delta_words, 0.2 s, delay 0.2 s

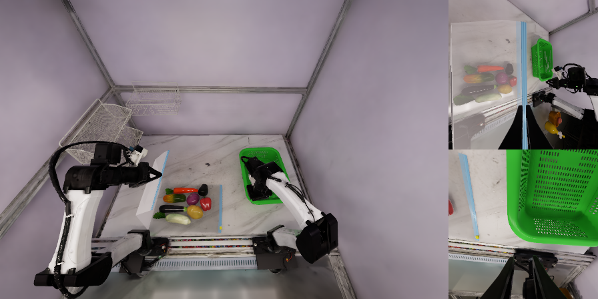R 168 749 304, 1 100 -1, 98 0 19, 28. L -253 563 319, 60 69 40, 76 -65 -1, 3. Camera 911, 1 78 63, 100 -2 0

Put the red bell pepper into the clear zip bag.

R close 1 L right 54 down 21 away 6 ccw 3 tipleft 6 close 3
